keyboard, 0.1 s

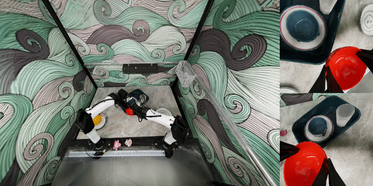R -35 735 411, -18 76 63, 98 18 6, 6. L -132 737 437, 33 93 15, 81 -20 -56, 5. Camera 894, -1 76 65, 100 1 0

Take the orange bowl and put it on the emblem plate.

R> a1 s1 q1 x6 L> w1 z19
